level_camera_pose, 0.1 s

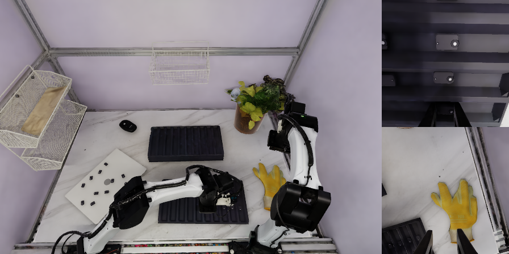R 347 692 459, 8 96 28, 96 0 -29, 27. L 74 880 289, 8 100 0, -1 0 -100, 17. Camera 905, 0 77 63, 100 0 0
R587673365508596528596500471027 L519720322508600500499500400017

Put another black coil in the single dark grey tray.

R587673365509596528596500471027 L519720322508600500499500400004
